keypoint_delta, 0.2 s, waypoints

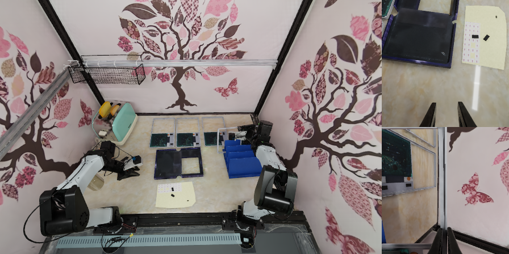R 274 694 568, -31 43 85, -4 -89 45, 6. L -291 780 344, 59 80 11, 20 -1 -98, 26. Camera 892, -1 77 64, 100 1 0

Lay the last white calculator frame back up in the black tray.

R473428520501497502501508497 L500500500501500496499500504
